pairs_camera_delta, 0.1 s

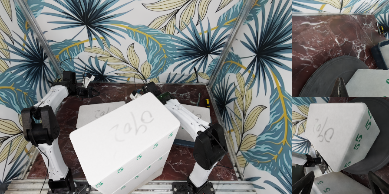R -79 101 773, -75 41 52, 60 8 80, 94. L -296 -21 928, 67 8 74, 74 3 -67, 0. Camera 877, 2 -63 -78

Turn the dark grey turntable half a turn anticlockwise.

R: position x=+2 y=+0 z=-3 rotation rx=+0.0 ry=-0.1 rz=+0.0 | L: position x=+21 y=+26 z=+32 rotation rx=-3.8 ry=-0.9 rz=+5.8
